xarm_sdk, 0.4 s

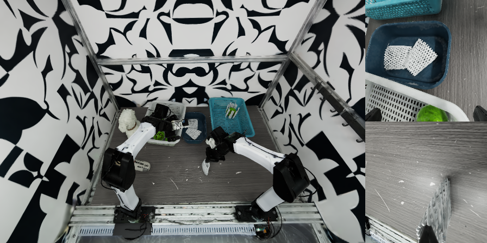R 244 -74 101, -2 44 -90, 8 -90 -44, 0. L 397 82 183, 34 -58 -74, -94 -12 -33, 90. Camera -127 63 907, 63 0 -78, -1 -100 0
right.set_servo_cartesian([244.1, -73.5, 101.5, -154.1, -1.1, 4.3])
right.set_gripper_position(0)
left.set_servo_cartesian([396.7, 82.4, 182.7, -156.0, -35.9, -97.4])
left.set_gripper_position(836)

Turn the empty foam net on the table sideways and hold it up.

right.set_servo_cartesian([239.5, -78.7, 86.5, -167.4, 0.5, 4.4])
left.set_servo_cartesian([443.1, 134.8, 169.8, -157.2, -20.3, -94.6])
left.set_gripper_position(848)
